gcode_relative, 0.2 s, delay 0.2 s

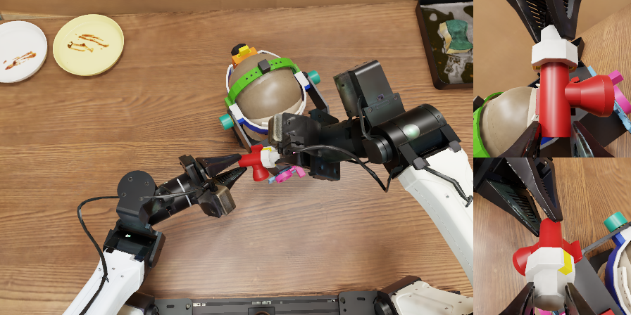R 256 -34 258, 10 69 -71, 99 -7 7, 21. L 256 44 217, 45 -89 -6, -70 -31 -64, 22. Camera 36 34 888, 33 1 -94, -3 -100 -3

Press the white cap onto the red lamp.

T1 G91 G1 X-1.2 Y2.1 Z-0.8 A0.1 B0.2 C0.5 S0.0
T2 G91 G1 X-2.4 Y-1.4 Z2.2 A-0.4 B-0.6 C-0.8 S0.0
